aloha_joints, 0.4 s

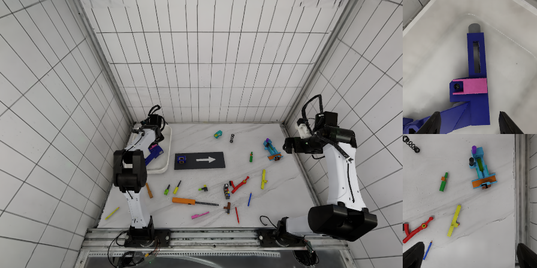R joints -16 81 94 -76 -8 -13, 311 -367 290, 47 1 -88, 0 -100 -1, 93. L joints -1 114 91 -41 -21 -37, 483 352 121, 43 34 -84, 63 -78 1, 53. Camera -120 61 893, 65 0 -76, 0 -100 0
[-0.016, 1.997, 1.596, -0.711, -0.365, -0.641, 0.57, -0.285, 1.421, 1.647, -1.318, -0.143, -0.228, 1.00]

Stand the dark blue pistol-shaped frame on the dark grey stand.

[0.032, 2.196, 1.807, -0.747, -0.323, -0.623, 0.57, -0.285, 1.421, 1.647, -1.318, -0.143, -0.228, 1.00]
